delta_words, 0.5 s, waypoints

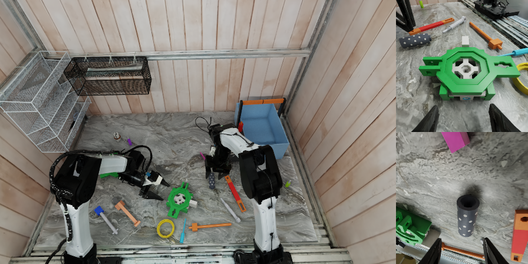R 41 846 439, -24 93 -26, 97 26 2, 52. L -170 866 382, 86 42 -29, -32 0 -95, 61. Camera 903, -2 78 63, 100 3 0

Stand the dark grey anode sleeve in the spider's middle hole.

R left 3 down 34 away 2 tipaway 0 open 1 L right 0 tipaway 0 close 1
